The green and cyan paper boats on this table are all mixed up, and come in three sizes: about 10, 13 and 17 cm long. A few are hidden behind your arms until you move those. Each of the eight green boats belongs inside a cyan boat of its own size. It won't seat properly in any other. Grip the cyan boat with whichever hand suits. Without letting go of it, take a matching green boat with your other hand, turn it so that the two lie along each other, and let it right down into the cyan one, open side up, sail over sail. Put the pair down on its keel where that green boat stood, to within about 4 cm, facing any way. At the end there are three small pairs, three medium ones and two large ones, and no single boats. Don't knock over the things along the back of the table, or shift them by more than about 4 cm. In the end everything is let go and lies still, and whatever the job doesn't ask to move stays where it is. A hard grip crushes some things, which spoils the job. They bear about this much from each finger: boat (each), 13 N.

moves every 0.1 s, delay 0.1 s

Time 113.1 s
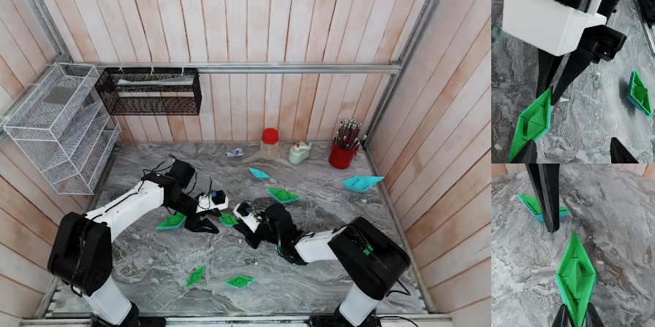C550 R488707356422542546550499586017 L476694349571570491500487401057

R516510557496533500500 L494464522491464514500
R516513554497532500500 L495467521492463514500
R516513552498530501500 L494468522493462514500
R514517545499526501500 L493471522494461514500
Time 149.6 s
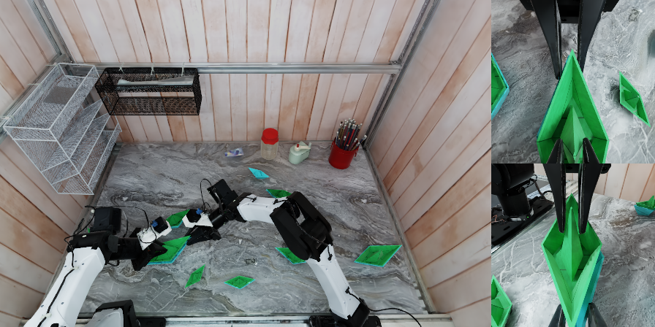C550 R449709339420535452449501586021 L435703330557575533553497415012

L497503505503500501500
L497503504
L497502503502500501511
L497501503502500501511
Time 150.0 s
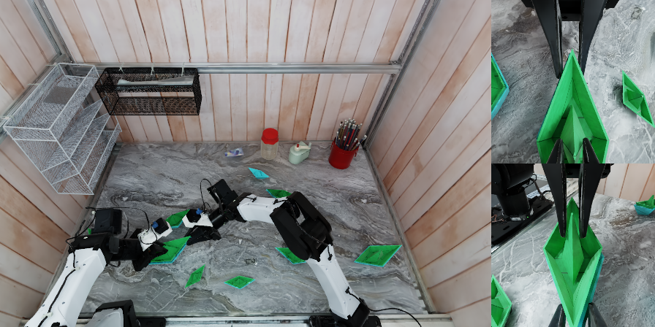C550 R449709339420535452449501586021 L435704331557575533553498415014

L497500503502500501507
L497499503
L496496501
L495492499
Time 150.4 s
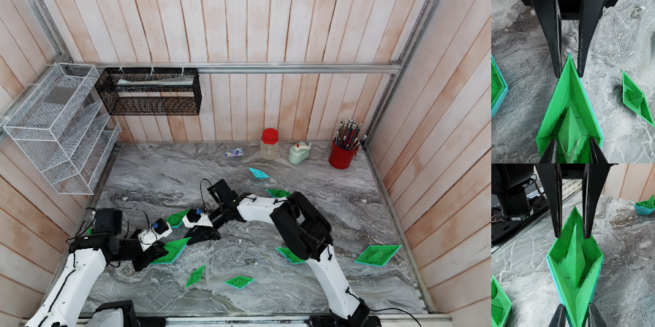C550 R449709339420535452449501586021 L435704330557575533553498415022

L494486496501501501500
L494479494
L493472494
L493469493501502500500
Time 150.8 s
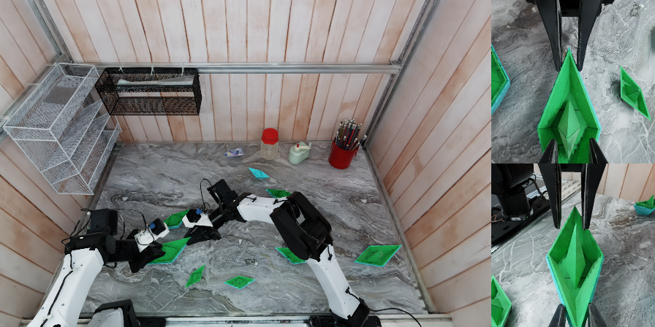C550 R449709339420535452449501586021 L433702329556576533553498415022

R486492499498501500500 L495465487503502500500
R473486499495502499500 L498463482504502501500
R454481497494503498500 L502460477507501502500
R442484493493504497500 L505460474509501503500
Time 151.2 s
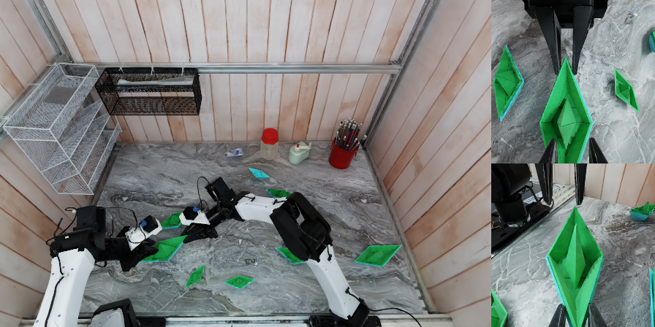C550 R444704339419534453450500587021 L431692327555575537553503415022

R435498489491506494500 L507461475510501503500
R433509488490509492500 L507462477510501503500
R432515488492511492500 L506461482511501503500
R431516487495513494500 L504462487511500503500
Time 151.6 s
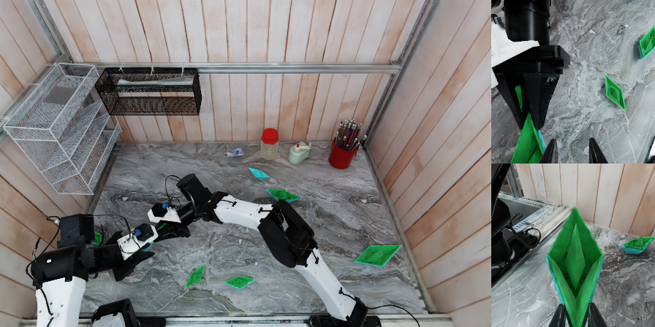C550 R423696335417532454452502588021 L433680320552571547552517416022

R434520486498514497500 L503462493512500504500
R436525485501515498500 L502461498513500504500
R445537486502515498500 L499462505513499504500
R453545489504515498500 L496463510513498504500
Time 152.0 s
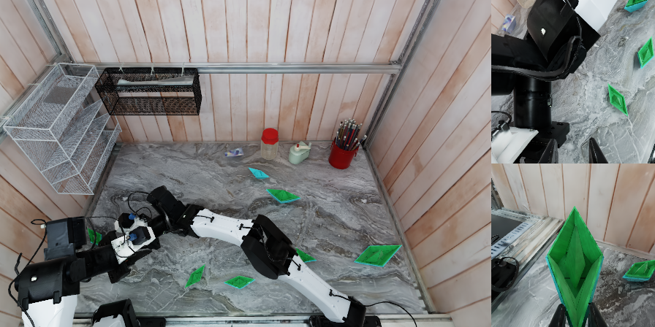C550 R403697327413532461460501591021 L435668318552565555550530418022

R472547495502510498500 L494463514513498504500
R485544500501506499500 L494463517513498505500
R494535505500504499500 L493464518513498505500
R496529507500504500500 L493465519513498505500
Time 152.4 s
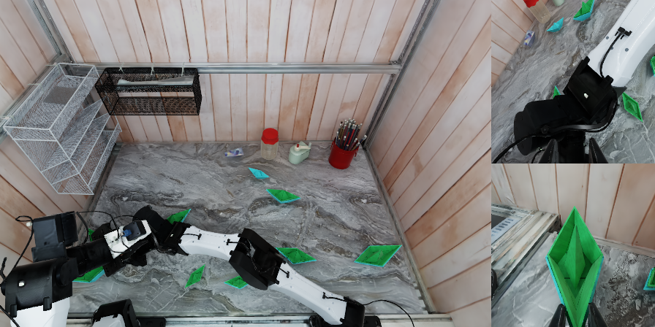C550 R394707321412534467465500594021 L434658320550560562549540422022

R497526506499503499500 L493470516511497504500
R499528505499503498500 L494473514510497504500
R500529505498502497500 L495481511507498503500
R500526505499502498500 L495486508505498502500
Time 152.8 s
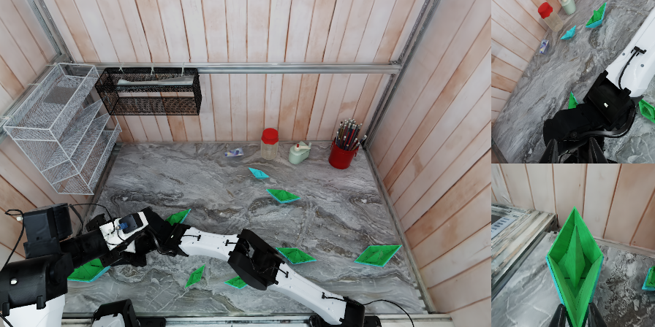C550 R394708322411533468466499594021 L434651323549556567548547426022

R500525504499502498500 L495490507504498502500
R500524504499502498500 L496491505504498502500
R500524504499502498500 L497490505504498502500
R500525504498502498500 L497490505504498502500
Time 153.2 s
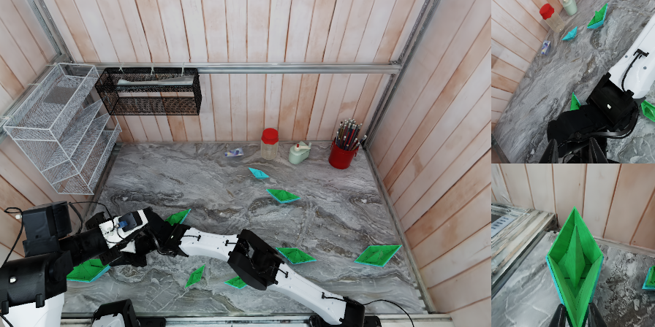C550 R393709322411533468466498594021 L433651324549556567548548426022

R501523504498502497500 L497492504504498502500
R501516504499502498500 L497495504502498501500
R501505503 L498499502
R500499503
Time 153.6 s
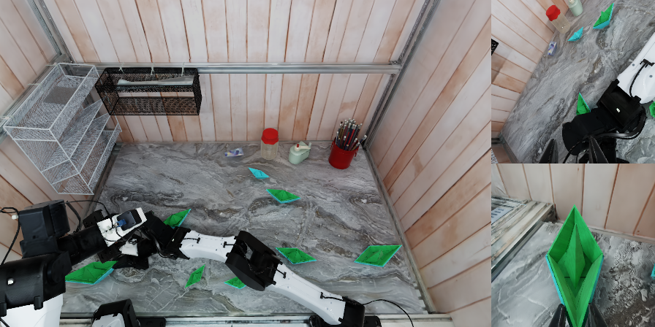C550 R394715322411534469467500594021 L433649325547554570548551429022

hold
hold
hold
hold
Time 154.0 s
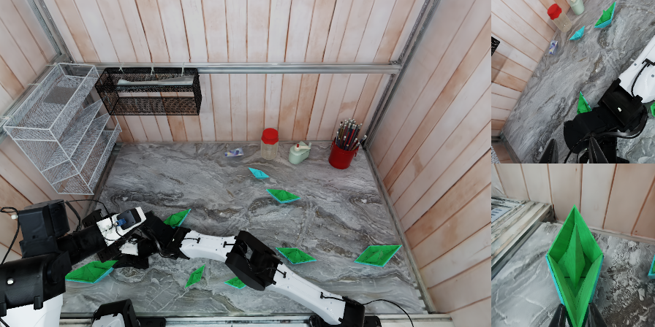C550 R393715323411534469467500595021 L432648325546554570549551429022

hold
R501499500500500499516
R501499500500500499516
R500486500500500501510
R500473499501499503500
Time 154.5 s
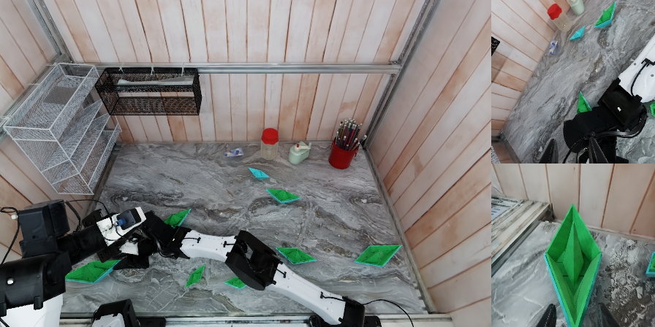C550 R394716323411535470468500595036 L432648325546554570549551429022

R500465499501499503500
R501457500501500503500
R502449501501499504500
R503442501502499505500
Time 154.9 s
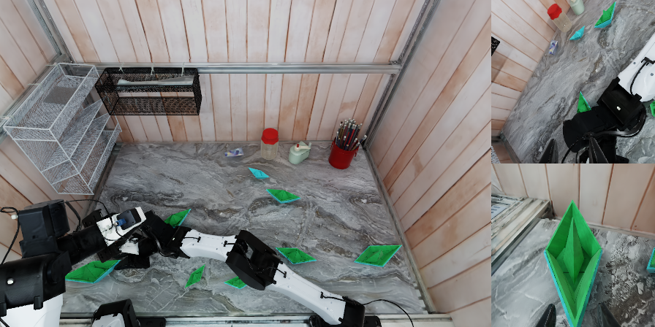C550 R394715323412536470468501595036 L432648325546554570549551429022

R515442507500498502482
R526445512499497499482
R539452522497499496490
R546459530497500495500
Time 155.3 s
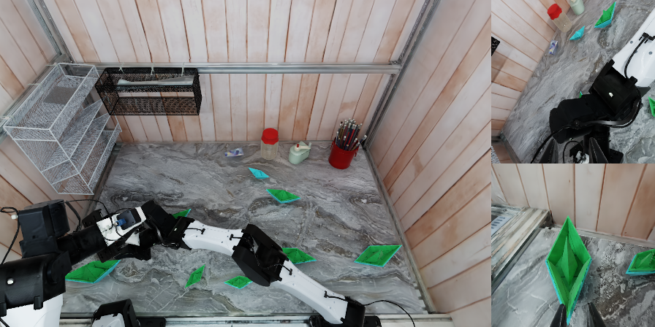C550 R399705328412538471470503595019 L432648325546554570549551429022

R552467535497502494500
R553473536498502493500
R556477536498503493500
R557478536499504493500
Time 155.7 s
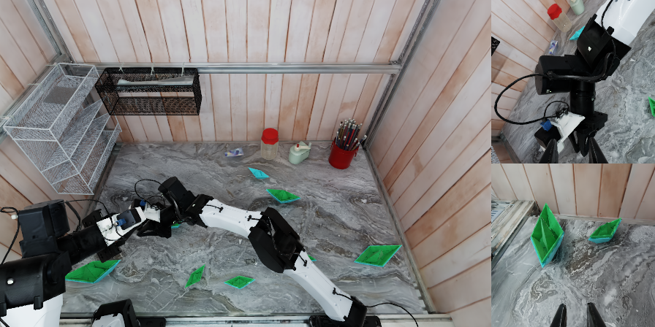C550 R414700344414545477478509597019 L432648325546554570549551429022

R560480536499506493500
R560480537499507493500
R561483538500508493500
R561486539501509493500
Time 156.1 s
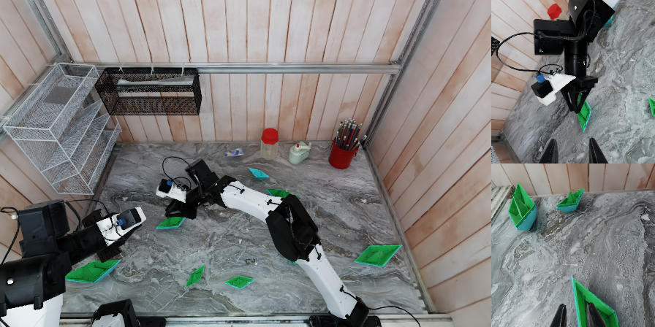C550 R434699361416553485491513599019 L432648325546554570549551429022

R563490539501510492500
R563491540502510492500
R563492540503511492500
R563492539503511492500
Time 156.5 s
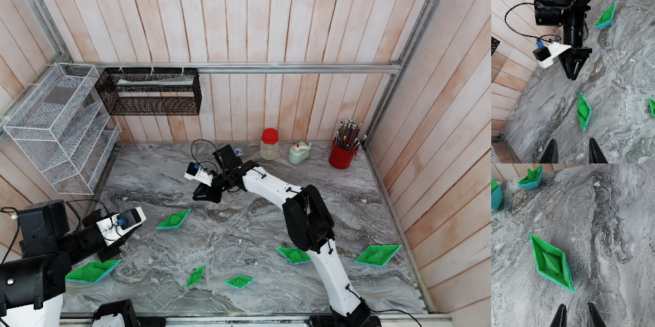C550 R454700378420560497507514599019 L432648325546554570549551429022

R563496538503511492500
R562500538503511492500
R561504538503511492500
R559508537503511492500
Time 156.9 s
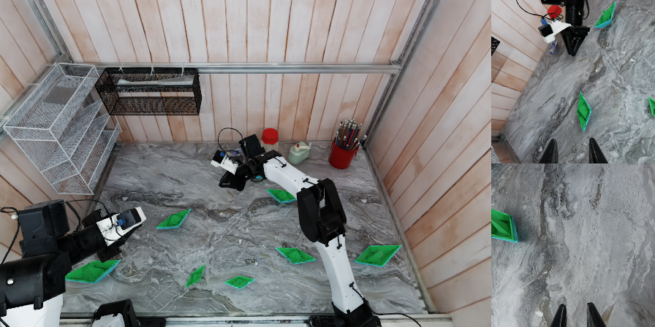C550 R475703394427567510525512596019 L432648325546554570549551429022

R557507536503511492500
R554507537504511492500
R549507535504510493500
R546509534504509493500
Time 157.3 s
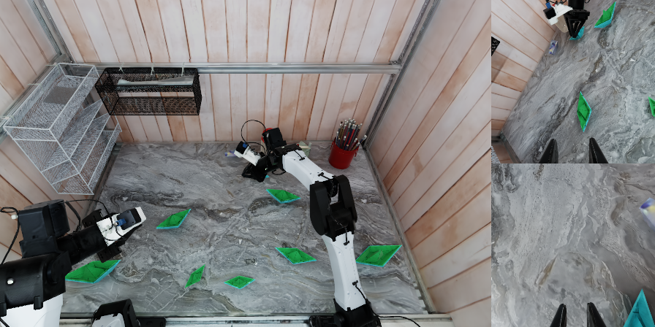C550 R496706408435572524541506591019 L432648325546554570549551429022

R538511529503507495500
R532512525503505496500
R517511514502502498500
R504508506
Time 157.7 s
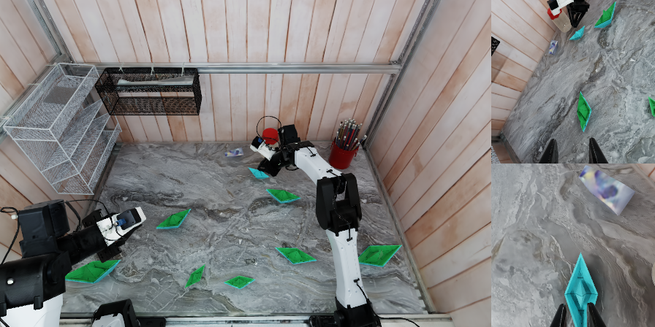C550 R510710418442575532551502586019 L432648325546554570549551429022

R495503502
R493502500501497500500
R493502499
R493503498
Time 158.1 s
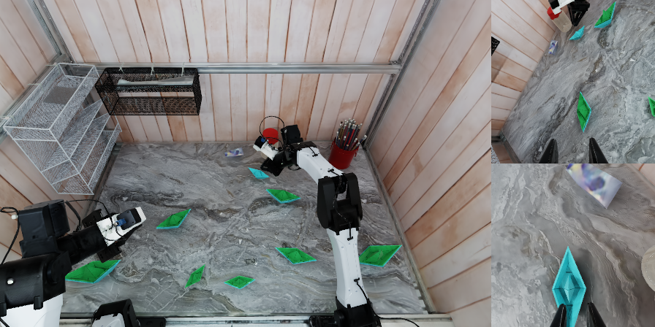C550 R512710419443575534552500585019 L432649325546554570549551429022

R493502498
R494501498
R494500499
R495499499
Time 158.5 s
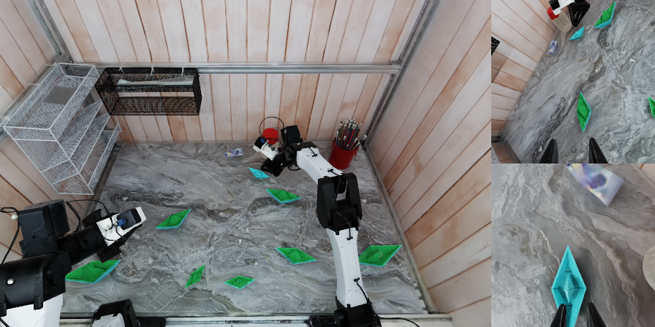C550 R512711419444575534551500586019 L432649325546554570549551429022

R495498498
R496498498
R496499498
R498499499
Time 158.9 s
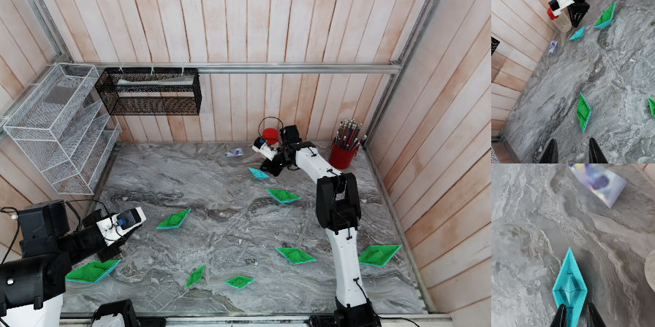C550 R511711419443576533550500586019 L432649325546554570549551429022

R499499499
hold
hold
hold
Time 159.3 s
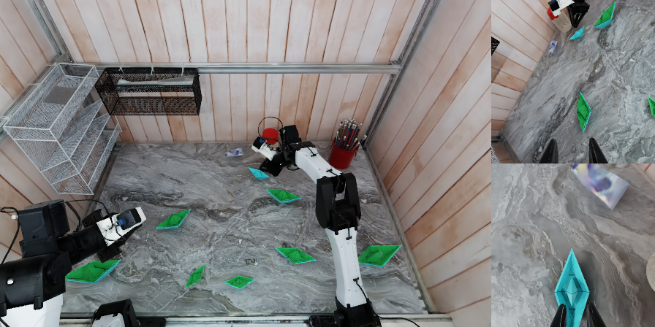C550 R510711419443575533550500587019 L432649325546554570549551429022

hold
R497503501501500500500
R494506501
R491513502
R491519502
R493526502
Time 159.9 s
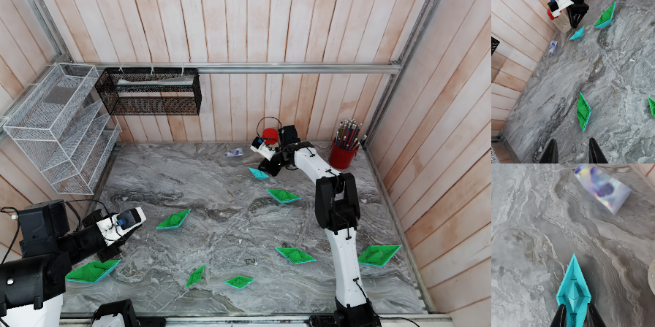C550 R509711419442574533549499587019 L432649325546554570549551429022

R496528502
R499525501
R499520501
R500513501
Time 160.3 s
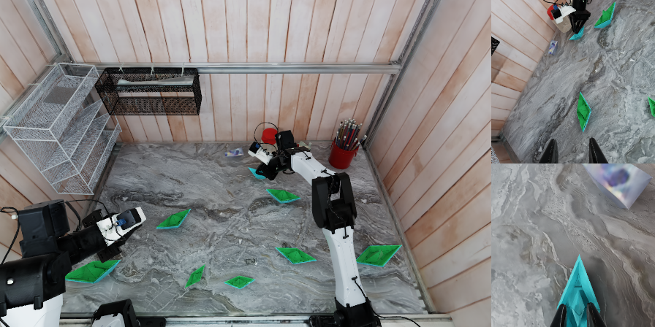C550 R507718419442575532548500588019 L432649325546554570549551429022

R500508502
R500507501
R501508500
R501508500
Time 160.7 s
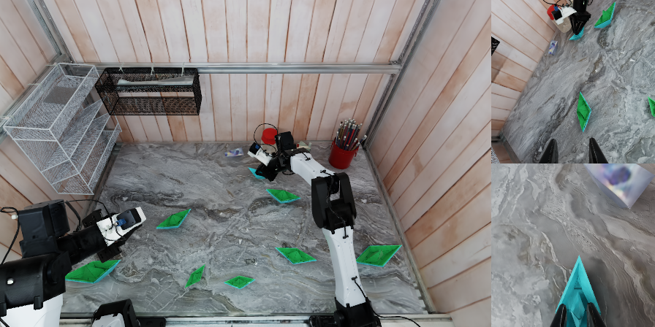C550 R507718420441574533548499588019 L432649325546554570549551429022

R501508499
R501507500
R502506500
R502503501
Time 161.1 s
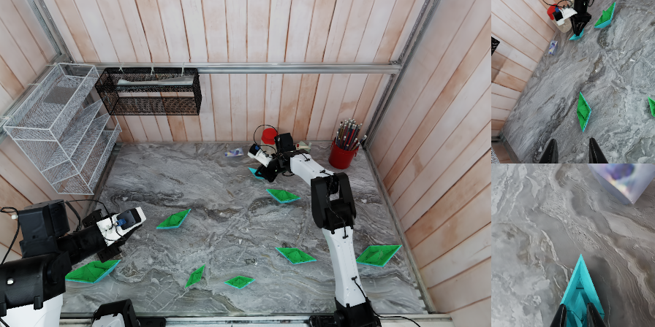C550 R507720419442574533549500587019 L432649325546554570549551429022

R502501501
hold
hold
hold
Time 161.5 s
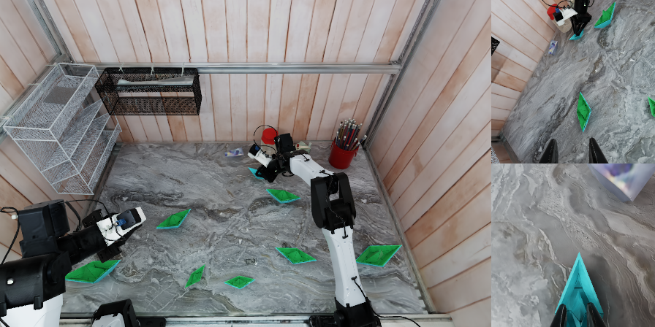C550 R507720419443575533550500587019 L432649325546554570549551429022

R500500500499499500489
R500500500499499500489
R500500500500499500495
hold
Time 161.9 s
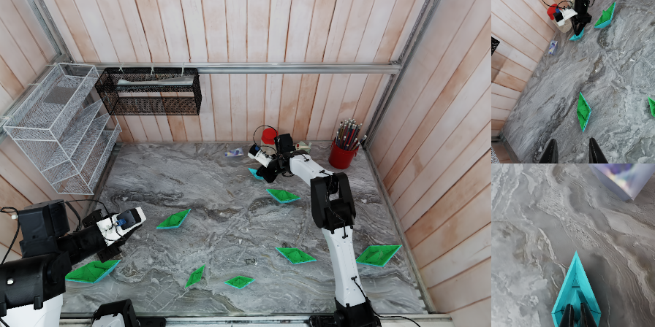C550 R507721419443575533550500587008 L432649325546554570549551429022

hold
hold
hold
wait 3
R499492501501500501500
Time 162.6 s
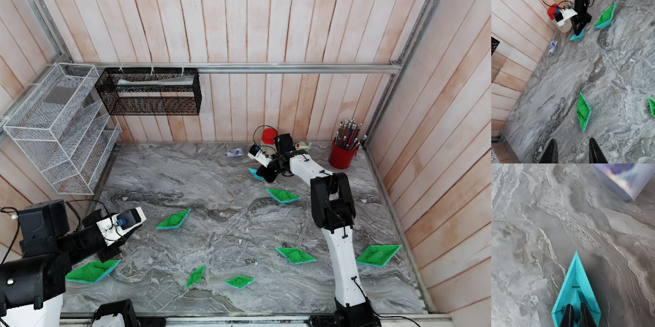C550 R507721419443575533549500587008 L432649325546554570549551429022

R499486503502500502500
R498476503504500502500
R498466503505500502500
R498460502505500502500
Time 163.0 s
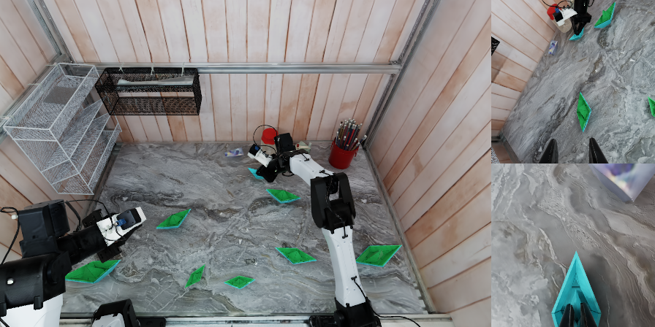C550 R507720419443575532549500587008 L432649325546554570549551429022

R500453502504501502500
R490449502505507502500
R480446500505513501500
R466450495505519501500
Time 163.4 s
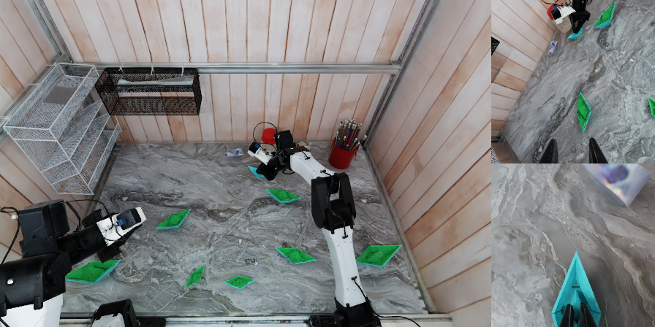C550 R506716419444576533551501586008 L432649325546554570549551429022

R456457491504523501500
R453468488503527502500
R456475490503531503500
R461489492503533503500
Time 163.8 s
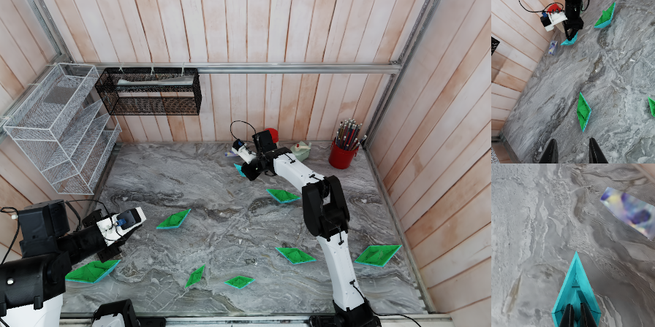C550 R490710413451577540563500577008 L432649325546554570549551429022

R464498493504534503500
R468501495505530503500
R472506496506527504500
R484514501505518503500
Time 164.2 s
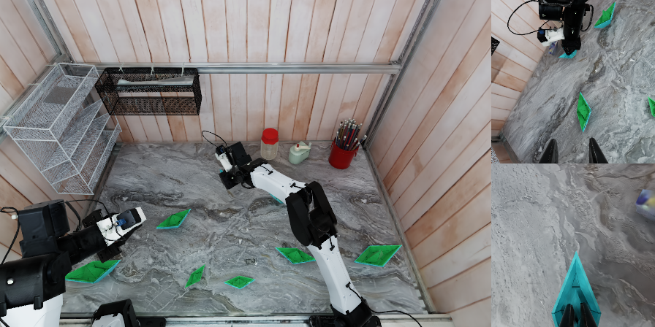C550 R475712406461577550579500561008 L432649325546554570549551429022

R494521505504510502500
R503520508503507501500
R506515509504506501500
R506508509504506501500
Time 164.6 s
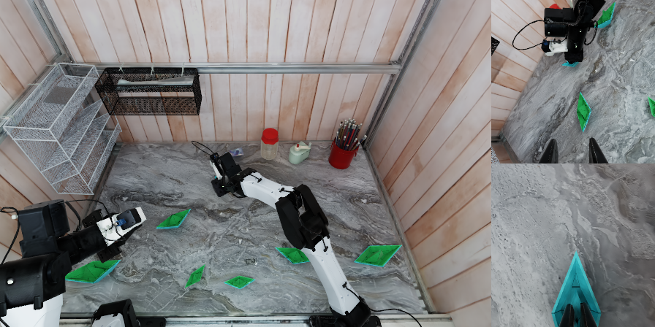C550 R471719404464577552583500556008 L432649325546554570549551429022

R506504508504505502500
R505501508504505502500
R505501507503505501500
R506501506503505501500
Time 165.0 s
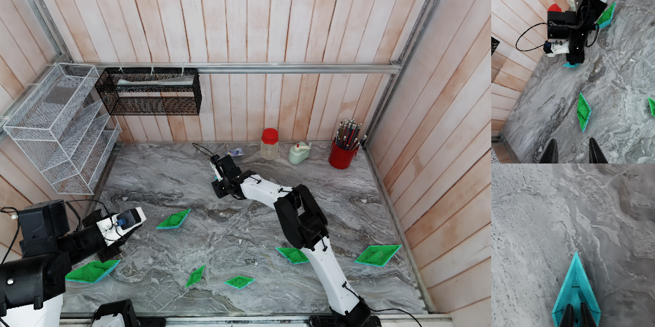C550 R471721404464577554583500555008 L432649325546554570549551429022

R506500506502504500500
R506501506502504500500
R506500506502504500500
R506500506502504500500
R505500505502503500500
R503500503
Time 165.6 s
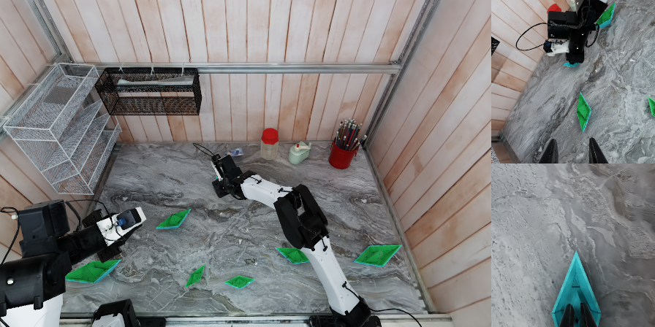C550 R471721405465576555585500553008 L432649325546554570549551429022

R502500501
hold
hold
hold
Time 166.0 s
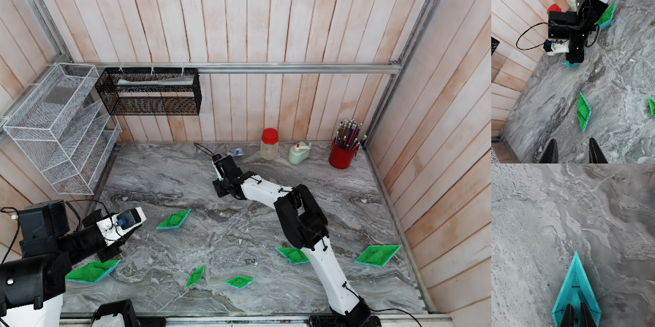C550 R472721406466575557586500552008 L432649325546554570549551429022

R501500499500500500511 L501505499499499500495
R501500499499500500511 L503511497498498499495
R500485500501500501507 L506521497495497498500
R500471499502500502500 L505527499493496497500
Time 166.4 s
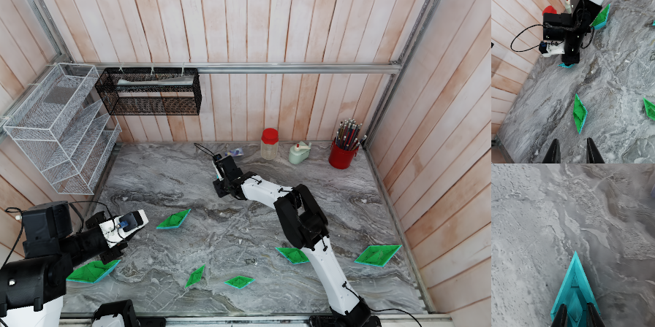C550 R472721406466575557586499551018 L434651323549555568547549427018

R501466497 L505532502491494496500
R502460495 L505534504490493496500
R502451494502499503500 L508536503490493496500
R501445495503500503500 L508535504491492496500
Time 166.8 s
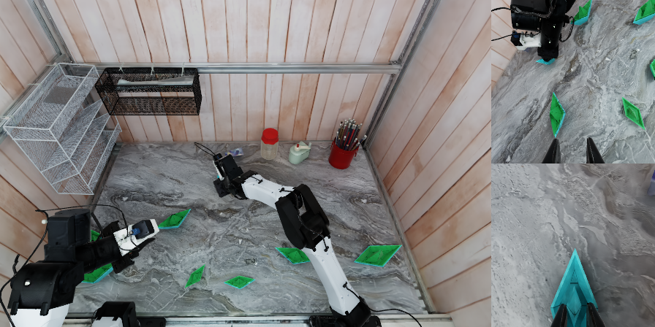C550 R473719405467576556586499551018 L439663321553561560547538420018

R499439497509500507515 L509536505491491496500
R496436500515499510515 L509536506492491495500
R496438500521499514508 L511536506492490495500
R494440501525499516500 L512536506493490495500
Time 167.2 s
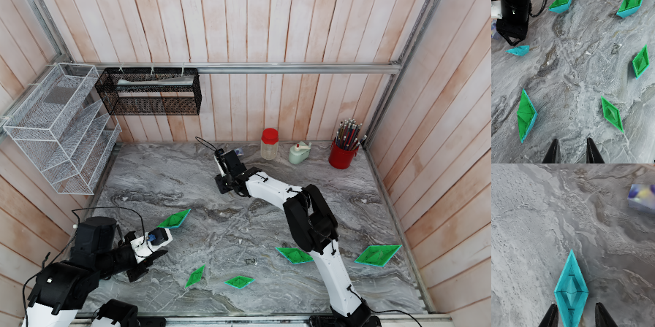C550 R475710403465573560586499551032 L444677319555566551548524416018

R492444501528499518500 L513535506493490495500
R490445502531498519500 L513534507494489495500
R491448502532498520500 L513533508494489495500
R491449501533498520500 L514532507495489495500
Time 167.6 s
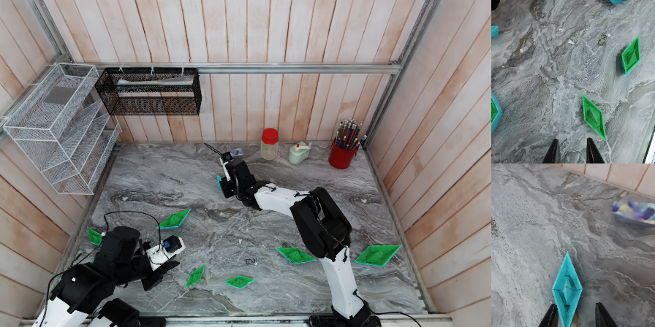C550 R478707401459558571587500550032 L449692317556571543550512414018

R490464501531498519500 L513530507495489495500
R489477500528498517500 L513530507496489496500
R488490501524498514500 L512526507497490496500
R488507500520497511500 L510523507498492497500
